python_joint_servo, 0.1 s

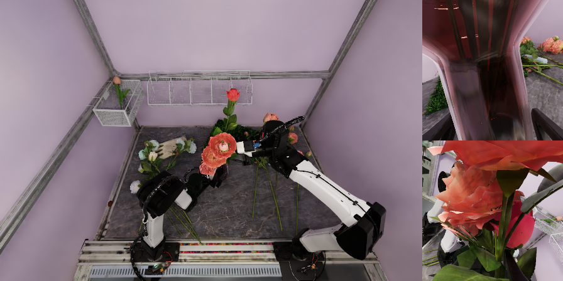R joints 34 80 76 -3 -62 -35, 233 27 392, -10 99 -5, 87 12 48, 23. L joints -37 110 29 76 3 9, 356 30 100, 77 -63 -10, -64 -76 -15, 86. Camera -121 60 878, 65 0 -76, 0 -100 -1
right.servo_j([0.597, 1.399, 1.319, -0.048, -1.087, -0.618])
right.gripper.move(0.023)
left.servo_j([-0.643, 1.918, 0.500, 1.331, 0.049, 0.156])
left.gripper.move(0.086)

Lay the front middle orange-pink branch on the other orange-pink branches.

right.servo_j([0.606, 1.407, 1.327, -0.040, -1.067, -0.609])
right.gripper.move(0.013)
left.gripper.move(0.045)
